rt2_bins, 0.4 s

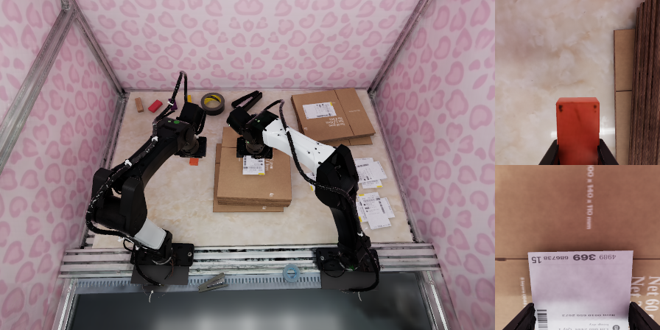R 339 13 110, 25 0 -97, 0 -100 0, 74. L 328 221 127, 31 1 -95, -1 -100 -1, 29. Camera -158 34 941, 48 0 -88, 3 -100 1

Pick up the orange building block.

0 124 126 125 124 131 128 0 128 128 128 128 128 128 222
